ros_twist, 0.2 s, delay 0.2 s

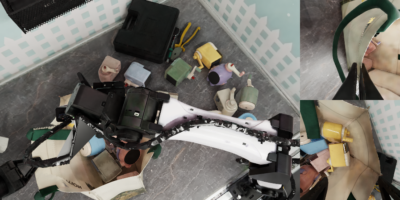R 394 -7 232, 57 9 -82, 76 -45 48, 81. L 368 210 188, 21 -76 -62, -22 -65 73, 3. Camera 160 1 820, 29 -18 -94, -53 -85 0

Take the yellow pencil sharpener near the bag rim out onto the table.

right_twist: {linear: {x: 0.004, y: 0.017, z: -0.115}, angular: {x: -0.21, y: -0.06, z: 0.02}}
right_gripper: {position: 0.081}
left_twist: {linear: {x: 0.000, y: 0.000, z: 0.000}, angular: {x: 0.00, y: 0.00, z: 0.00}}
left_gripper: {position: 0.000}
